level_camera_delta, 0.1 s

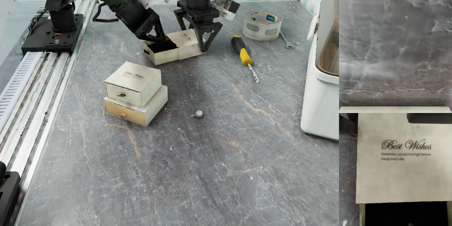R -29 343 697, 57 78 26, 44 -3 -90, 12. L 65 363 729, -2 100 1, 43 1 -90, 79. Camera 388, 0 64 77, 100 1 0

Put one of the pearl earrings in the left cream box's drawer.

R501505504501500500510 L500500500500500500498
